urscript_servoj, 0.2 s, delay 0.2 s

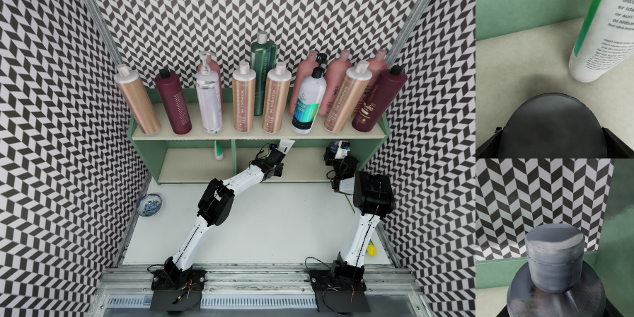R joints -15 125 63 59 -10 0, 566 -421 135, 99 -9 -8, -9 -100 -1, 58. L joints -43 140 121 -29 -20 -21, 495 -86 93, 68 -18 -71, -26 -97 0, 85. Camera -110 65 899, 63 1 -78, 0 -100 -1
servoj([-0.2571, 2.1810, 1.0946, 1.0291, -0.1690, 0.0074]) # right
rq_move(99) # right
servoj([-0.7570, 2.4438, 2.1038, -0.4981, -0.3457, -0.3588]) # left
rq_move(25) # left

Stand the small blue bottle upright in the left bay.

servoj([-0.2564, 2.1801, 1.0984, 1.0328, -0.1680, 0.0055]) # right
rq_move(209) # right
servoj([-0.7579, 2.4451, 2.0938, -0.4901, -0.3460, -0.3600]) # left
rq_move(135) # left
